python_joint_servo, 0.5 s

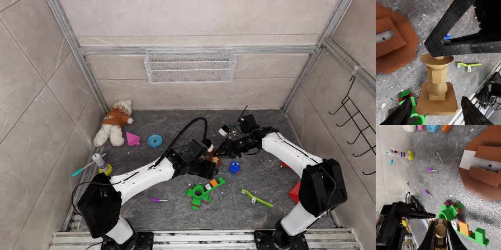R joints 20 97 72 -44 -48 17, 309 -68 174, 0 78 -62, 20 -61 -77, 14. L joints -48 90 65 -28 14 -27, 243 -30 157, 21 -60 -77, -49 -75 45, 64. Camera -122 67 897, 64 -1 -77, -1 -100 0
right.servo_j([0.348, 1.686, 1.264, -0.774, -0.830, 0.296])
right.gripper.move(0.014)
left.servo_j([-0.844, 1.565, 1.137, -0.488, 0.239, -0.477])
left.gripper.move(0.064)

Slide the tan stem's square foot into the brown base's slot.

right.servo_j([0.348, 1.686, 1.265, -0.774, -0.831, 0.296])
right.gripper.move(0.000)
left.servo_j([-0.718, 1.356, 1.070, -0.623, 0.200, -0.476])
left.gripper.move(0.065)
